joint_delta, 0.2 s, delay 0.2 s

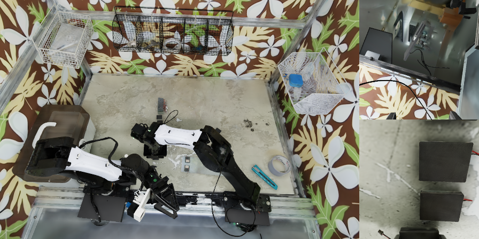R joints 68 131 103 -58 0 61, 165 117 23, -1 6 -100, 12 -99 -6, 28. L joints -84 68 17 65 49 64, -95 -4 274, -69 -70 16, -30 7 -95, 43. Camera -169 -16 926, 52 3 -85, 9 -100 2

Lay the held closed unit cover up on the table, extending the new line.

R498514506469513499487 L500500500500500500501
